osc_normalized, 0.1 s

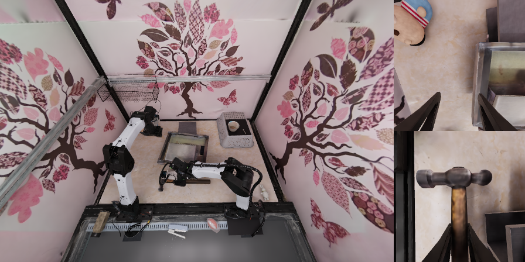R 162 80 63, 5 47 -88, 100 -3 4, 28. L 438 224 182, 26 -4 -96, -16 -99 0, 68. Camera -139 -58 899, 65 0 -76, -2 -100 -1

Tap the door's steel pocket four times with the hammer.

[0.000, 0.000, -0.030, -0.004, -0.004, -0.003, 1.00, 0.000, 0.000, 0.000, 0.000, 0.000, 0.000, -0.47]
